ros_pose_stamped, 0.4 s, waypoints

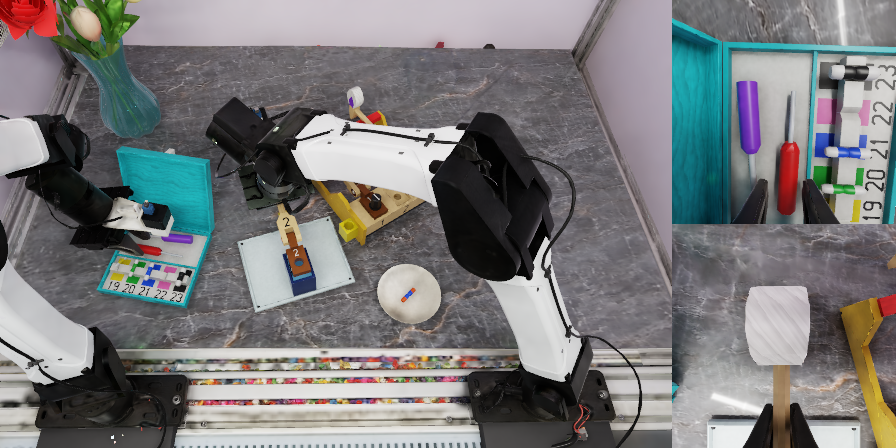R 324 89 73, 42 14 -90, 31 -95 0, 10. L 246 315 35, -5 -34 -94, -98 17 -1, 23. Camera -120 2 709, 51 -2 -86, -1 -100 1
right_pose: {position: {x: 0.3236, y: 0.0890, z: 0.0733}, orientation: {x: -0.962, y: -0.152, z: -0.222, w: 0.037}}
right_gripper: {position: 0.0096}
left_pose: {position: {x: 0.2458, y: 0.3148, z: 0.0351}, orientation: {x: 0.633, y: -0.755, z: 0.116, w: 0.130}}
left_gripper: {position: 0.0233}

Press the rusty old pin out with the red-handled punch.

right_pose: {position: {x: 0.3238, y: 0.0890, z: 0.0735}, orientation: {x: -0.962, y: -0.152, z: -0.223, w: 0.037}}
right_gripper: {position: 0.0000}
left_pose: {position: {x: 0.2452, y: 0.3162, z: 0.0253}, orientation: {x: 0.634, y: -0.754, z: 0.110, w: 0.131}}
left_gripper: {position: 0.0224}
